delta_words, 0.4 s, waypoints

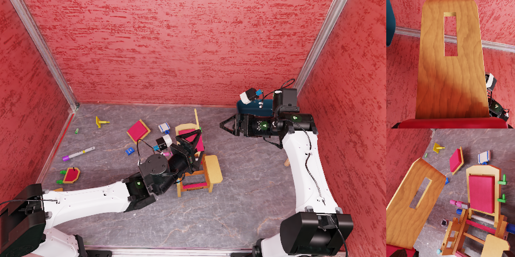R 134 554 463, -75 52 42, 66 61 44, 72. L 33 561 405, 63 -5 78, -18 -98 8, 71. Camera 872, 2 78 63, 100 -2 0

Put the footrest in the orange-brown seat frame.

R right 59 down 14 near 18 tipaway 22 ccw 2 tipright 23 open 1 L right 8 down 23 near 55 tipnear 3 tipleft 30 close 11
